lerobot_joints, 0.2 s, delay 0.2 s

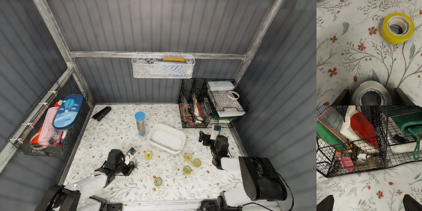R joints -4 90 22 47 -1 8, 391 -321 94, 92 -3 -38, -9 -98 -15, 90. L joints -17 73 15 6 15 21, 243 178 18, 49 -44 -75, -68 -73 -1, 59. Camera -53 37 871, 67 -3 -74, -3 -100 2
{"right_j1.pos": -4.2, "right_j2.pos": 90.5, "right_j3.pos": 21.9, "right_j4.pos": 46.6, "right_j5.pos": -1.4, "right_j6.pos": 8.2, "right_grip.pos": 100, "left_j1.pos": -16.6, "left_j2.pos": 73.0, "left_j3.pos": 15.0, "left_j4.pos": 6.3, "left_j5.pos": 15.2, "left_j6.pos": 21.0, "left_grip.pos": 65}

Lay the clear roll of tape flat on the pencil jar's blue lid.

{"right_j1.pos": -4.2, "right_j2.pos": 90.5, "right_j3.pos": 21.9, "right_j4.pos": 46.6, "right_j5.pos": -1.4, "right_j6.pos": 8.2, "right_grip.pos": 100, "left_j1.pos": -16.5, "left_j2.pos": 74.0, "left_j3.pos": 13.9, "left_j4.pos": 7.4, "left_j5.pos": 14.3, "left_j6.pos": 20.2, "left_grip.pos": 19}
